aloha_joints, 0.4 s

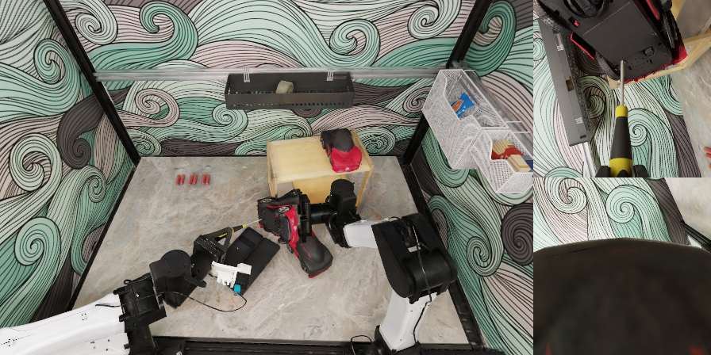R joints 17 103 46 53 -79 119, 300 -35 204, -12 99 -2, -54 -8 -84, 85. L joints -58 46 24 9 -29 96, 227 89 240, 86 -48 -18, -6 26 -96, 15. Camera -128 -43 859, 66 5 -75, 3 -100 -4
[-1.017, 0.799, 0.425, 0.161, -0.500, 1.672, 0.16, 0.305, 1.803, 0.801, 0.930, -1.381, 2.079, 0.89]

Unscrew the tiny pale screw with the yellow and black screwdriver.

[-0.924, 0.844, 0.395, 0.270, -0.390, 1.706, 0.00, 0.307, 1.803, 0.801, 0.930, -1.381, 2.079, 0.72]
